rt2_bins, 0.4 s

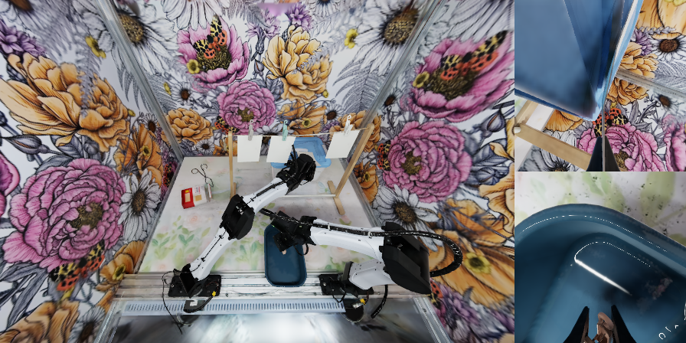R 154 -47 39, 9 25 -96, 48 -86 -18, 21. L 476 -233 210, 67 -67 -31, 40 -2 92, 2. Camera -67 58 795, 65 -1 -76, -1 -100 0

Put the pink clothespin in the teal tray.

0 127 130 129 129 129 129 210 128 128 129 127 128 129 254
